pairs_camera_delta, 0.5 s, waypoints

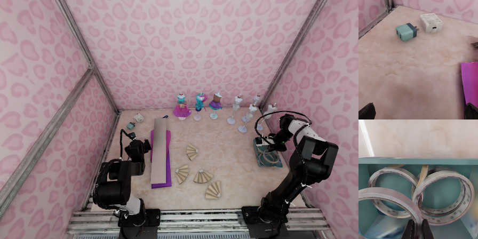R 536 176 882, -3 65 76, 12 -75 65, 6. L -257 149 933, -27 -34 90, 93 -34 15, 93. Camera 878, -2 -64 -77

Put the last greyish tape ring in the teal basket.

R: position x=-3 y=+10 z=+12 rotation rx=+0.1 ry=-0.9 rz=+0.6 grip=-6 | L: rotation rx=+0.0 ry=-0.1 rz=+0.1
